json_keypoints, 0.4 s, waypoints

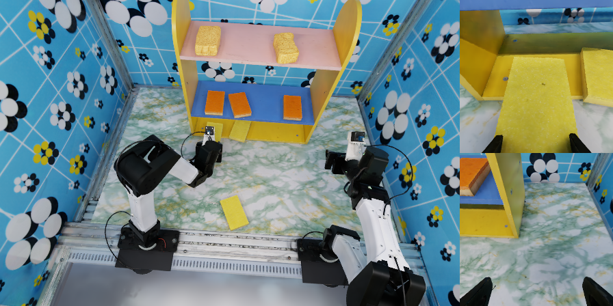R 296 -341 163, 87 0 -49, 0 -100 0, 89. L 384 126 53, 91 -1 -42, -3 -100 -3, 56. Camera -175 25 871, 53 2 -85, 6 -100 1
{"right": {"points": [192.0, -340.7, 222.6, 296.5, -286.0, 163.6, 296.4, -395.3, 163.2]}, "left": {"points": [275.5, 127.6, 103.4, 383.4, 88.1, 52.2, 385.4, 163.7, 54.1]}}

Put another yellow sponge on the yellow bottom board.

{"right": {"points": [191.9, -340.7, 222.4, 296.3, -285.7, 163.4, 296.2, -395.4, 162.9]}, "left": {"points": [281.3, 127.6, 107.4, 390.4, 90.0, 58.8, 392.2, 161.3, 60.2]}}
